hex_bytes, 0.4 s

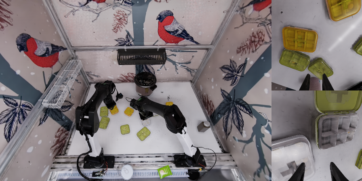R 99 843 427, 37 92 11, 89 -38 24, 42. L -206 764 470, 0 100 -2, 59 -1 -80, 19. Camera 887, -1 76 65, 100 1 0

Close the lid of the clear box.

80C83269A81781C78A8F1800800800800800800CBA
